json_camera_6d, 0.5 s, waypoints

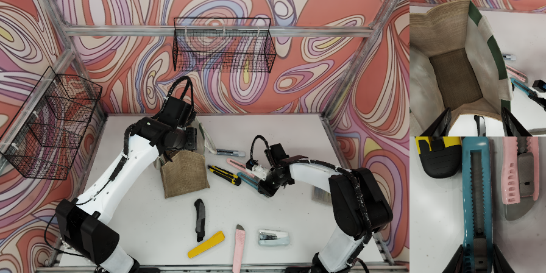R 233 210 949, -22 49 85, 65 -58 50, 34. L -64 14 783, 18 8 98, 98 -4 -18, 58. Camera 888, 0 -63 -77
{"right": {"position": [0.233, 0.210, 0.949], "rotation": [-0.732, -0.655, 0.188, 0.646, -0.577, 0.500], "gripper": 0.034}, "left": {"position": [-0.064, 0.014, 0.783], "rotation": [-0.028, -0.996, 0.090, 0.983, -0.044, -0.179], "gripper": 0.058}}

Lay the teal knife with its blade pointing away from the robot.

{"right": {"position": [0.265, 0.141, 0.947], "rotation": [-0.578, -0.775, 0.256, 0.796, -0.466, 0.386], "gripper": 0.000}, "left": {"position": [-0.047, 0.071, 0.735], "rotation": [-0.001, -0.983, 0.186, 0.989, -0.029, -0.146], "gripper": 0.058}}
